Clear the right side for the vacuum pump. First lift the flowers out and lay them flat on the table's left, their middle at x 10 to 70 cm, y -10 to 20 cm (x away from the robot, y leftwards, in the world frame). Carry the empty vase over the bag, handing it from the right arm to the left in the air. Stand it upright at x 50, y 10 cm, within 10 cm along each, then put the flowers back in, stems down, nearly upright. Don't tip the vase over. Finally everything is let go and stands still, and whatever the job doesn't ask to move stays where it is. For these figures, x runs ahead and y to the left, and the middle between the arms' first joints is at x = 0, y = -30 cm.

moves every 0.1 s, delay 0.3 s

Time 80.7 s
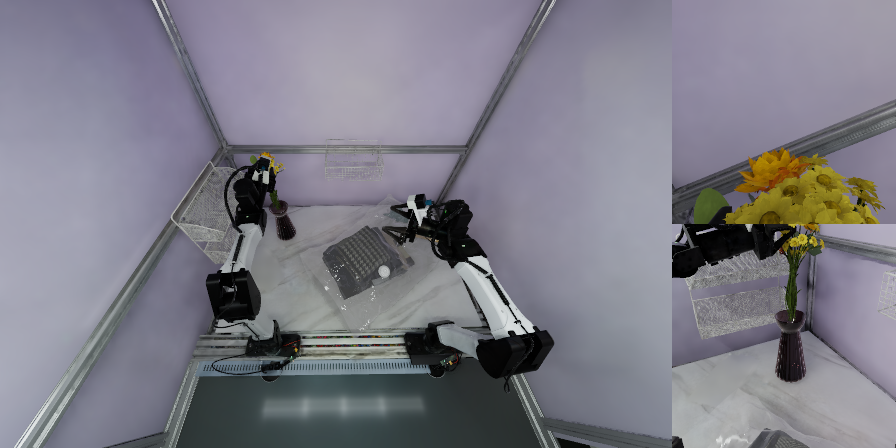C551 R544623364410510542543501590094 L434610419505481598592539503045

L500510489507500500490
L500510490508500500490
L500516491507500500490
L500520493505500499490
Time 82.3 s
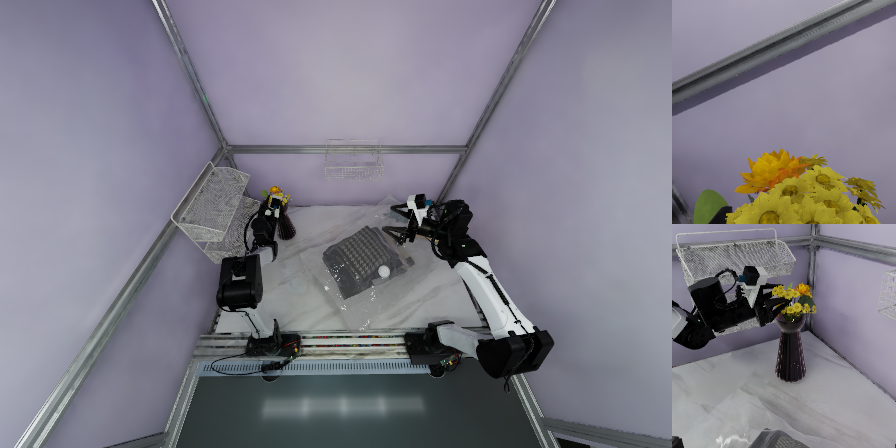C551 R544623364410510542543501590094 L434648416505478597592539505045

L500511496
L500512496
L500513496
L500511496
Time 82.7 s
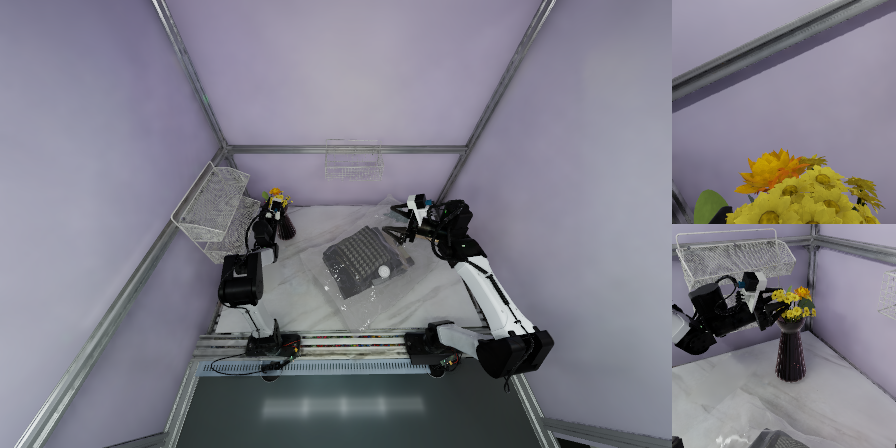C551 R544623364410510542543501590094 L434650415505476597592539505045

L500507496
L500505496
L500505496
L500505497
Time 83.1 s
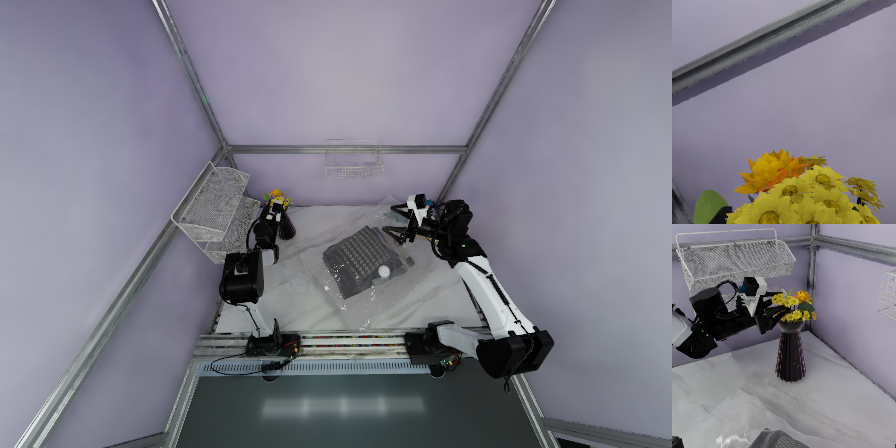C551 R544623364410510542543501590094 L434652415505476597592539505045

L500506497
L500506498
L500504498
hold
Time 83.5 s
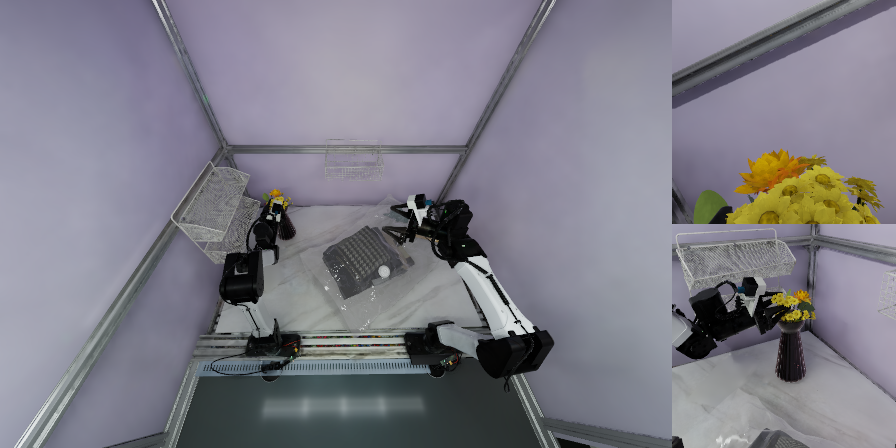C551 R544623364410510542543501590094 L434653415505476597592539505045

hold
L500499500500500500532
L500499500500500500532
L500500500500500500521
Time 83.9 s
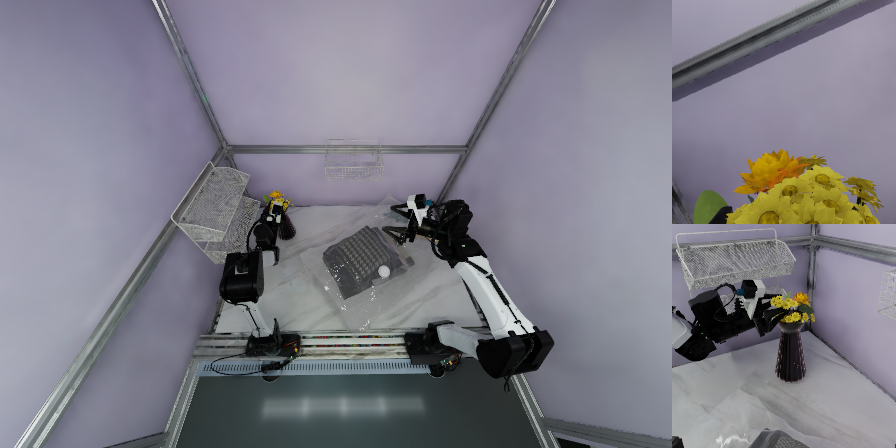C551 R544623364410510542543501590094 L434654414505476597592538505045

hold
L500502501
L500502501
L500500487499500500518
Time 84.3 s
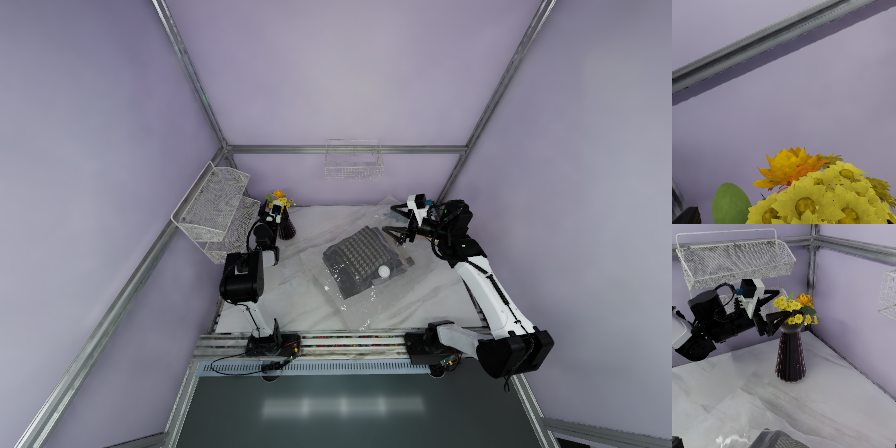C551 R544623364410510542543501590094 L434653414505475597592538506075

L499499473499500500519
L499495460500500500510
L499483455503500501500
L501479460504501501500
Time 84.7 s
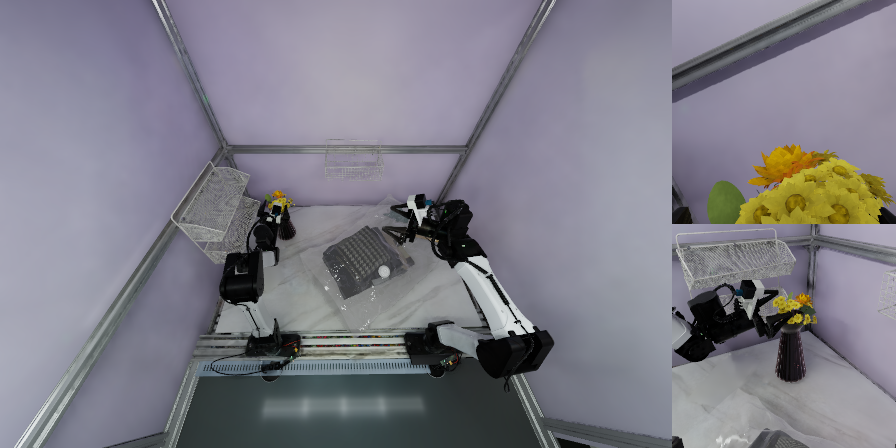C551 R544623364410510542543501590094 L434656412504478598592538505093

L501483466504501501500
L501488472503501501500
L502492477
L502492480
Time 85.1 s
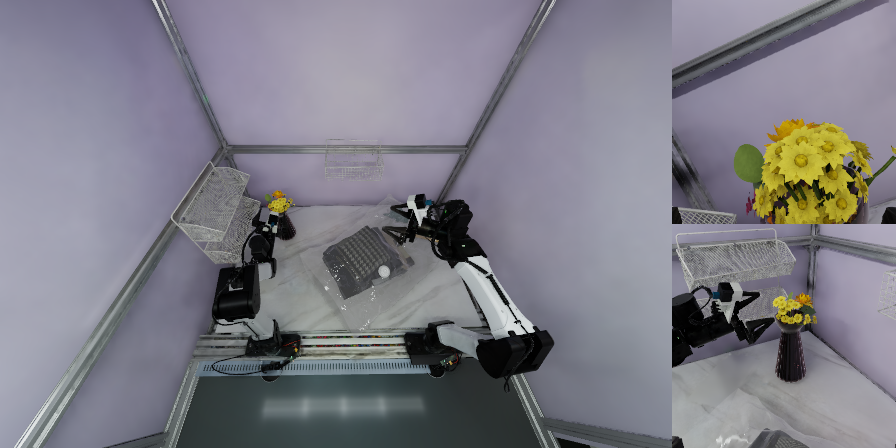C551 R544623364410510542543501590094 L433653399503477597592538506093

L502491483
L502493486
L501495488
L502497489
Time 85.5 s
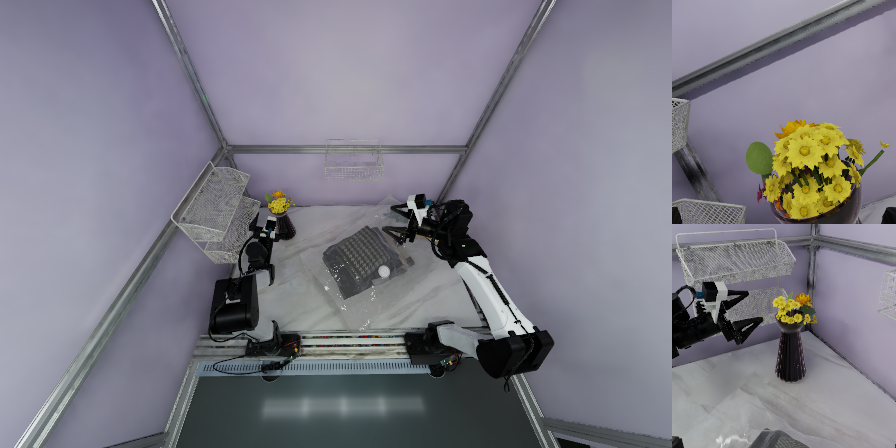C551 R544623364410510542543501590094 L433652392503476597592539507093

L501498489
L501498489
L501498492
L501499495
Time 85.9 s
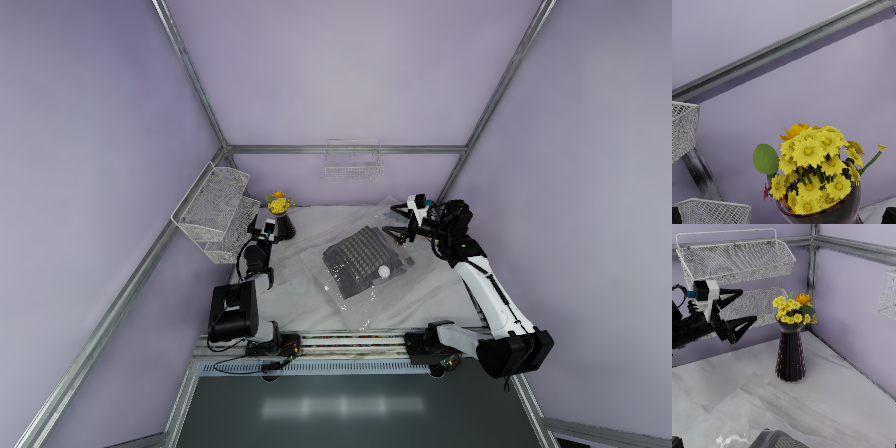C551 R544623364410510542543501590094 L433650389503475597592539507093

L502500498
L502501498
L502501498
L502501498
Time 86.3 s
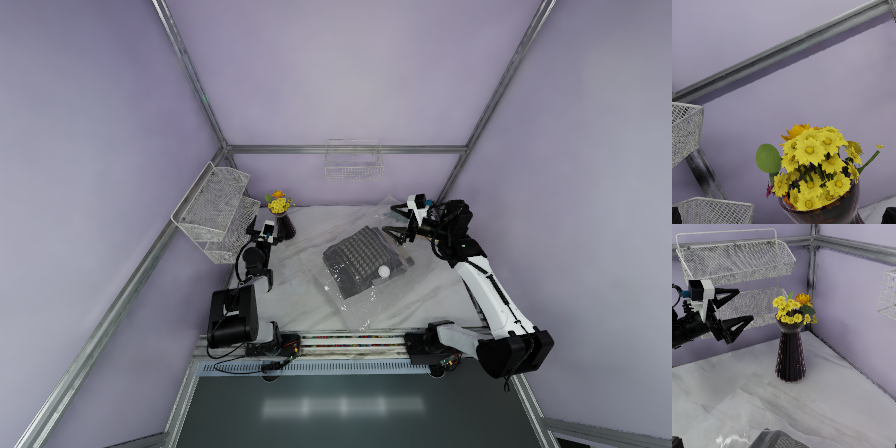C551 R544623364410510542543501590094 L432650387504475597592539507093

L502500498
L501499499
hold
hold
hold
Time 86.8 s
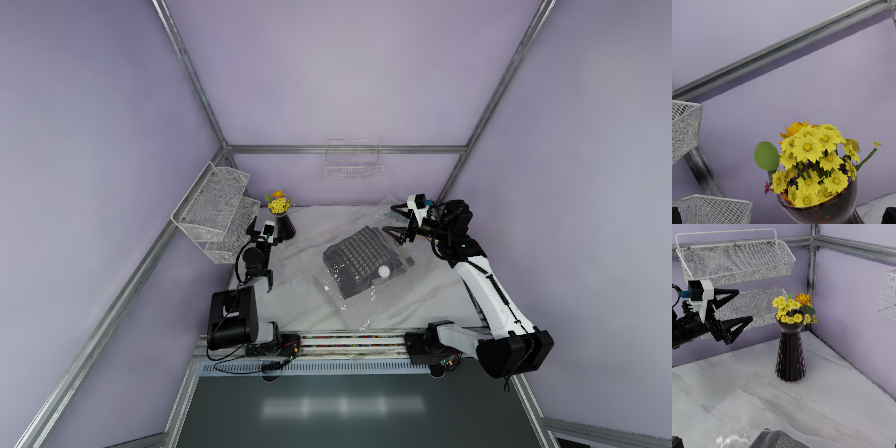C551 R544623364410510542543501590094 L433650387504475597592539506093

hold
hold
hold
hold
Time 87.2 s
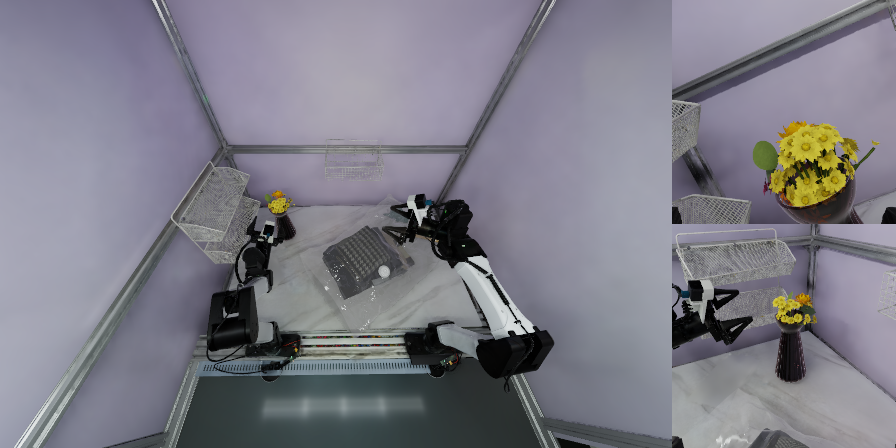C551 R544623364410510542543501590094 L433650387504475597592539506093

hold
hold
hold
hold
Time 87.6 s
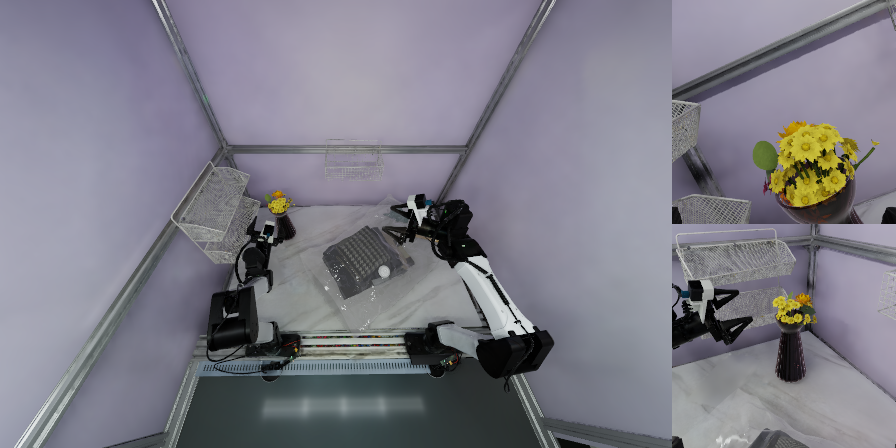C551 R544623364410510542543501590094 L433650387504475597592539506093

hold
hold
hold
hold
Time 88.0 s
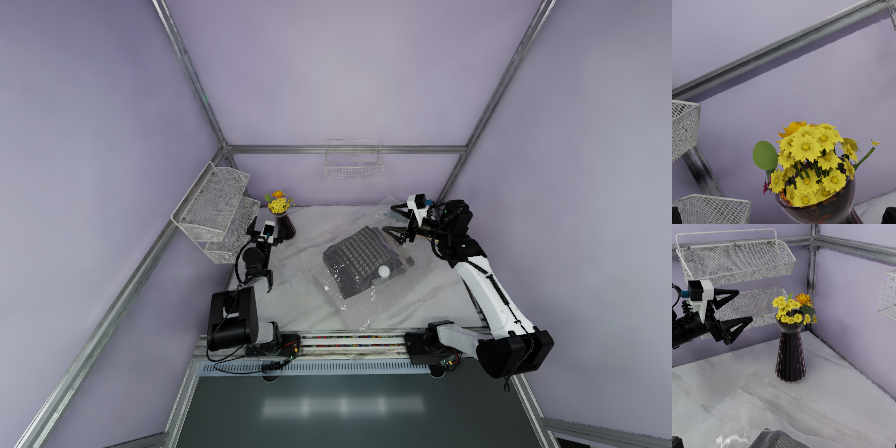C551 R544623364410510542543501590094 L433650387504475597592539506093

done
